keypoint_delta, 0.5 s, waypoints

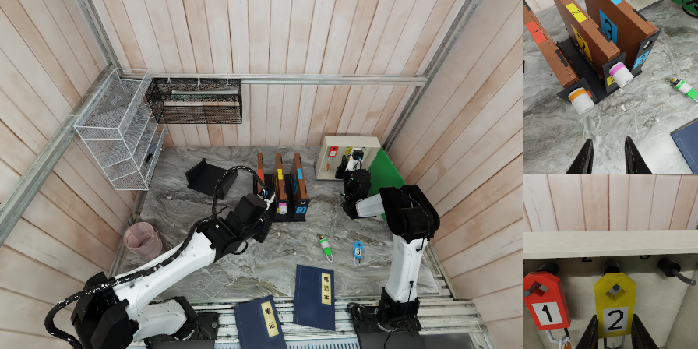R 361 728 668, 12 0 99, 99 -1 -12, 30. L 14 686 369, 39 70 60, 84 0 -54, 28. Camera 878, 1 78 62, 100 -1 0

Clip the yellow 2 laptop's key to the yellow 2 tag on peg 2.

R501502514529498495470498503 L500500500504500498496500502
